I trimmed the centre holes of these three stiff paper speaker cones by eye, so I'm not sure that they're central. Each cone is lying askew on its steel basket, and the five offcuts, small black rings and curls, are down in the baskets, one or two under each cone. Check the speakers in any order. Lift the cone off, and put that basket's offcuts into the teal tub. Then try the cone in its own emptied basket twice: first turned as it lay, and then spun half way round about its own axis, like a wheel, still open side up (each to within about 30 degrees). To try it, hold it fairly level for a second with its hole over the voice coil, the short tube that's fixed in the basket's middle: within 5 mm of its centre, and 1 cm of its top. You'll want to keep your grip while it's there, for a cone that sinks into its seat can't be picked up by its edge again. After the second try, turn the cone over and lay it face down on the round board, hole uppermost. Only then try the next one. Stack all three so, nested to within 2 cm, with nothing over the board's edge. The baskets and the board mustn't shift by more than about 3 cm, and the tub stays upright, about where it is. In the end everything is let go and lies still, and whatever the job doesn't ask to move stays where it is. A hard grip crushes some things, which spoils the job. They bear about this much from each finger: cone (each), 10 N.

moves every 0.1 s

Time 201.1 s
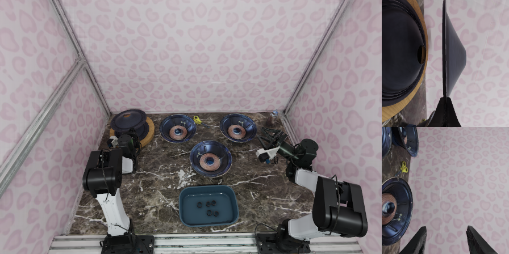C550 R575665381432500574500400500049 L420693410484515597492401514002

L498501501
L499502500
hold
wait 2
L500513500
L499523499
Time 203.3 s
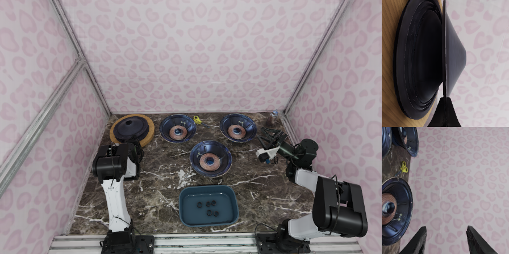C550 R575665381432500574500400500049 L420709410483515597492401514002

L502502498
L502502498
L502503498
L502503498
L502504498
L502504498
L501504498
L501503499
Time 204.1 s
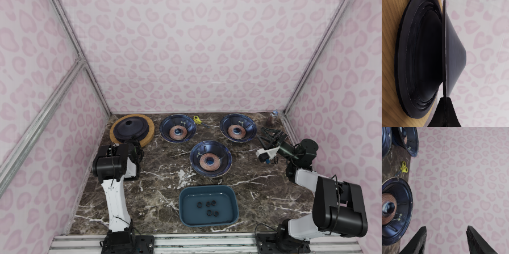C550 R575665381432500574500400500049 L420709410483515597492401514002

hold
hold
hold
hold
L500500500500501500516
L500500500500501500516
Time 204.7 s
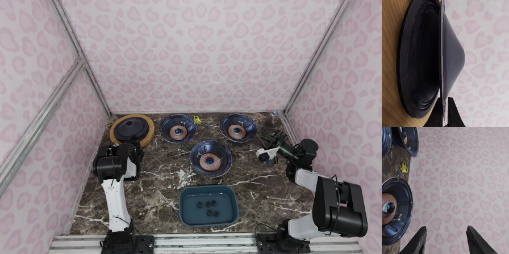C550 R575665381432500574500400500049 L420709410483515597492401514012

L500500500500501500510
hold
hold
hold
L506499493
L510499487
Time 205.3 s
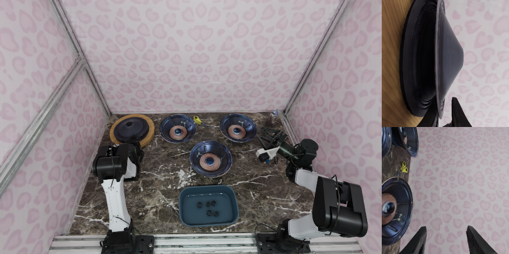C550 R575665381432500574500400500049 L420710408483517597492401515017

L512497482
L512490483
L510475486504499500500
L506462488506498500500
L503443492507498500500
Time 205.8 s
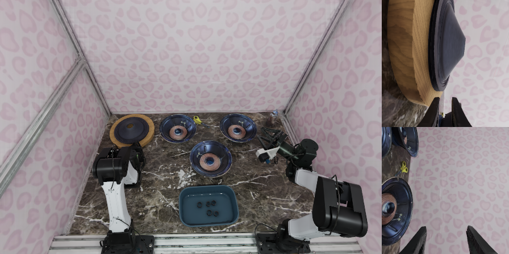C550 R575665381432500574500400500049 L425710400485519597493402518017

L502435494505498500500
L502436493502498500500
L504443490
L506458484496498499514
L508468479493498499514
